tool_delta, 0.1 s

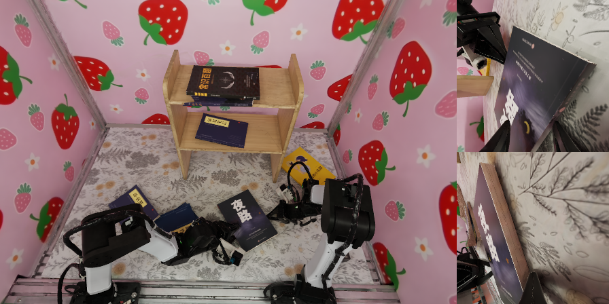R 172 861 387, -74 66 10, 66 75 0, 0. L 32 843 316, 74 51 43, -26 82 -51, 44. Camera 872, 1 77 64, 100 -1 0

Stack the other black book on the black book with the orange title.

R483492507504493504500 L496503503496507482500
